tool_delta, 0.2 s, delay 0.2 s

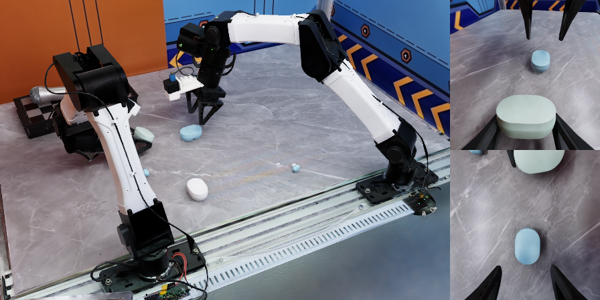R -68 718 1078, -29 94 -17, -47 1 88, 59. L -213 754 1013, 71 40 58, 63 1 -78, 58. Camera 790, 0 61 79, 100 0 0

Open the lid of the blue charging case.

R502502524500499500501 L487500506500501501489
